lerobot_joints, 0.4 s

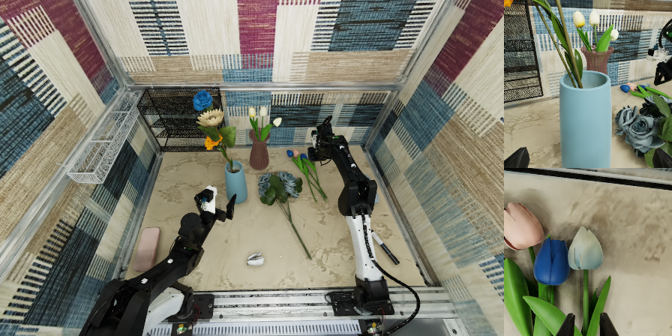R joints 5 152 150 -59 0 -1, 616 -250 60, 47 4 -88, 10 -100 1, 20. L joints -20 64 15 49 3 0, 329 172 202, 92 -39 -1, -39 -92 0, 90. Camera -85 59 870, 62 0 -78, -2 -100 -2
{"right_j1.pos": 4.9, "right_j2.pos": 152.4, "right_j3.pos": 150.2, "right_j4.pos": -58.7, "right_j5.pos": 0.0, "right_j6.pos": -1.0, "right_grip.pos": 22, "left_j1.pos": -20.3, "left_j2.pos": 64.3, "left_j3.pos": 15.1, "left_j4.pos": 49.2, "left_j5.pos": 2.7, "left_j6.pos": 0.5, "left_grip.pos": 99}

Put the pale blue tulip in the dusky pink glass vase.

{"right_j1.pos": 4.9, "right_j2.pos": 156.8, "right_j3.pos": 149.1, "right_j4.pos": -50.7, "right_j5.pos": -0.5, "right_j6.pos": -1.3, "right_grip.pos": 23, "left_j1.pos": -20.3, "left_j2.pos": 64.3, "left_j3.pos": 15.1, "left_j4.pos": 49.2, "left_j5.pos": 2.7, "left_j6.pos": 0.5, "left_grip.pos": 100}
